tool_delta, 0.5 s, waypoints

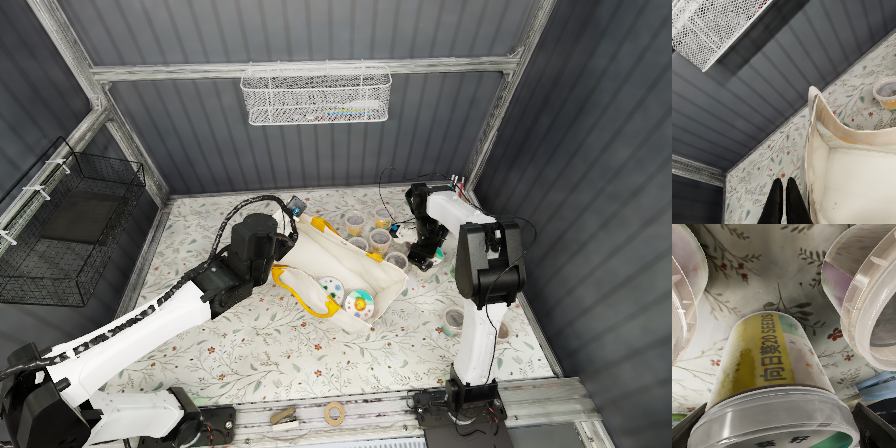R 269 751 510, 27 96 0, 52 -14 84, 90. L -142 524 462, 6 29 95, 75 62 -23, 6. Camera 825, -1 76 65, 100 1 0

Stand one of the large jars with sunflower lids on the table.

R498496457500504500501 L479504528491493493494
